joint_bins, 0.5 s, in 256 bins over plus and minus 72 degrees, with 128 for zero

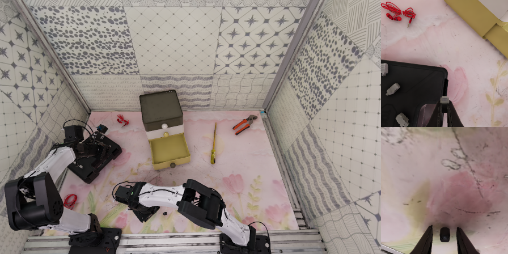R joints 76 128 95 -57 1 28, 102 99 13, 0 -1 -100, 74 -67 0, 31. L joints 17 86 55 -29 24 33, 362 340 115, 55 -27 -79, -40 -92 4, 9. Camera -91 -79 908, 61 2 -79, 4 -100 1

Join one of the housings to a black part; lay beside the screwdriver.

129 128 128 128 128 129 36 128 128 128 128 128 128 0
